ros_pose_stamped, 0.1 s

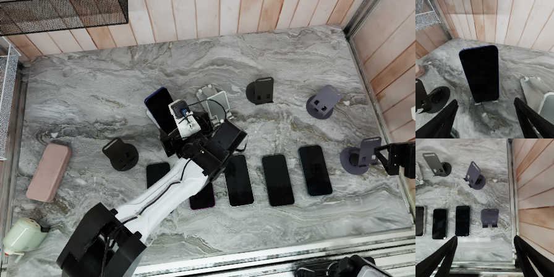R 264 -440 201, 51 2 -86, -2 -100 -3, 93. L 434 52 108, 79 45 -43, 46 -88 -8, 93. Camera 151 2 771, 33 -4 -94, -13 -99 -1
right_pose: {position: {x: 0.2645, y: -0.4398, z: 0.2013}, orientation: {x: -0.964, y: 0.014, z: -0.264, w: 0.014}}
right_gripper: {position: 0.0930}
left_pose: {position: {x: 0.4342, y: 0.0521, z: 0.1076}, orientation: {x: -0.825, y: -0.178, z: -0.511, w: 0.161}}
left_gripper: {position: 0.0930}

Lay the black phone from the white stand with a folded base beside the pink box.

right_pose: {position: {x: 0.2642, y: -0.4398, z: 0.2011}, orientation: {x: -0.965, y: 0.014, z: -0.263, w: 0.014}}
right_gripper: {position: 0.0934}
left_pose: {position: {x: 0.4560, y: 0.0640, z: 0.1112}, orientation: {x: -0.819, y: -0.204, z: -0.512, w: 0.162}}
left_gripper: {position: 0.0934}
